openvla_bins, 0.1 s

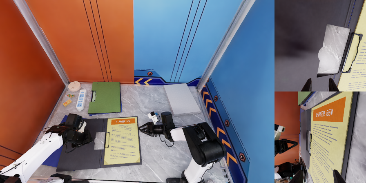R 27 243 815, -92 13 37, 38 53 76, 42. L -283 291 757, 25 47 85, 92 -38 -6, 24. Camera 835, 1 -65 -76

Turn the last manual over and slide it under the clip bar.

122 125 128 124 122 121 151 114 129 124 137 132 118 77
